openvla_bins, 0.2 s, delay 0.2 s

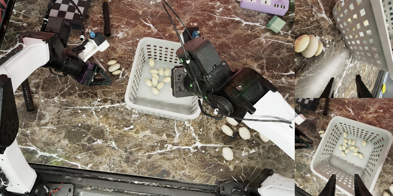R 81 -55 726, -29 -21 94, 96 -12 27, 29. L -129 -56 874, 72 31 61, 53 31 -79, 33. Camera 883, -1 -33 -94

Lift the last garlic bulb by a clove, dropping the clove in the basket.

128 128 128 128 128 128 75 126 111 134 119 126 128 83
